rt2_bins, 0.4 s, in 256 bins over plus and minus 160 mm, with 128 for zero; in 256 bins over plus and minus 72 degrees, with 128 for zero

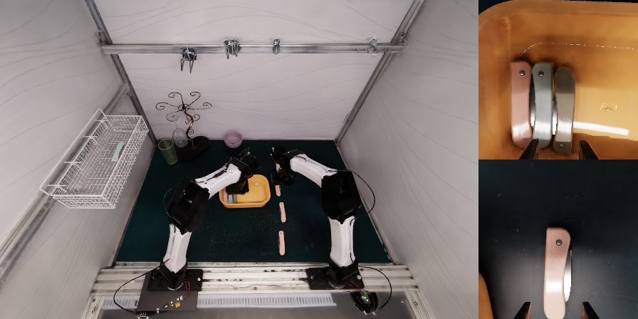R 407 -142 53, 16 0 -99, 0 -100 0, 38. L 353 81 72, 22 12 -97, 10 -99 -10, 32. Camera -124 68 879, 64 -1 -77, -1 -100 0

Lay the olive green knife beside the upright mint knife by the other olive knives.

0 128 128 128 128 128 128 155 127 129 104 128 128 128 170
